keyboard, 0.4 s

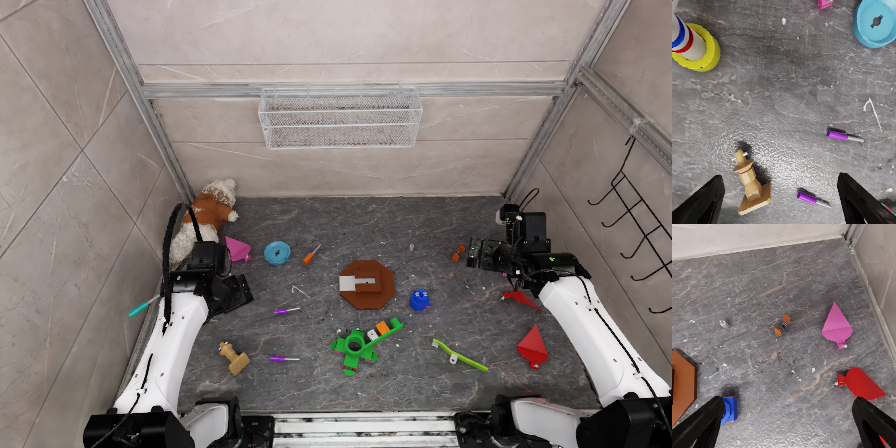R 376 670 467, 10 74 66, 99 1 -15, 94. L -260 742 372, -6 94 35, 89 -10 44, 82. Camera 897, 0 77 64, 100 0 0

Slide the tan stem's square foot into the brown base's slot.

L> d8 f21 s40 k10 q8 l5 x3
